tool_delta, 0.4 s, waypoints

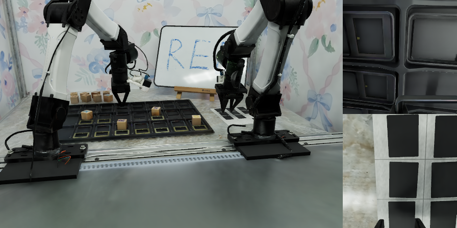R 207 335 1039, -5 97 24, 98 0 22, 31. L -190 324 1078, 1 99 11, 18 10 -98, 5. Camera 373, 0 32 95, 100 0 0

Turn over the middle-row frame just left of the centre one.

R494500509500497500501 L496508520497497503495
